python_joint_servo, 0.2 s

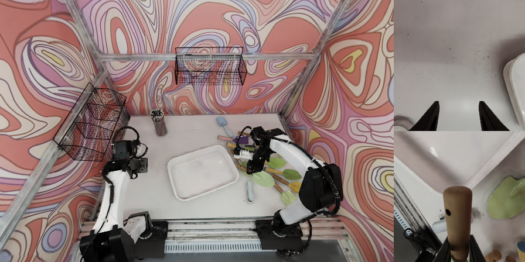R joints 15 92 72 -77 -16 -45, 234 -195 128, -18 24 -95, 83 -48 -28, 22. L joints 11 61 51 -52 4 8, 257 340 163, 48 2 -88, 4 -100 0, 50. Camera -122 64 892, 63 0 -78, -1 -100 -1
right.servo_j([0.259, 1.605, 1.260, -1.336, -0.284, -0.785])
right.gripper.move(0.022)
left.servo_j([0.200, 1.063, 0.889, -0.900, 0.078, 0.138])
left.gripper.move(0.050)

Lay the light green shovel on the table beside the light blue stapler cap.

right.servo_j([0.041, 1.537, 1.122, -1.214, -0.284, -0.597])
right.gripper.move(0.000)
